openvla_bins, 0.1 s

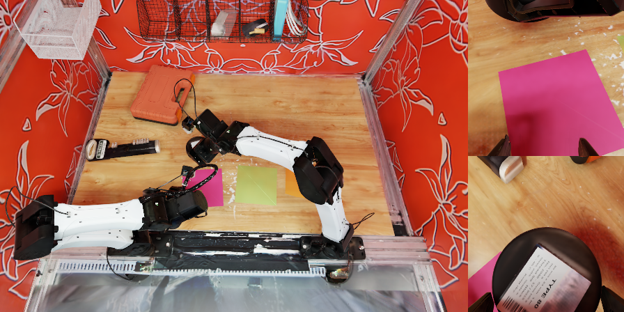R -108 -24 960, -44 11 89, 60 -70 39, 84. L -140 117 923, 15 -27 95, 98 19 -10, 57. Camera 937, 1 -48 -88

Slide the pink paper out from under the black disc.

150 135 129 126 132 131 178 129 128 130 119 127 129 165
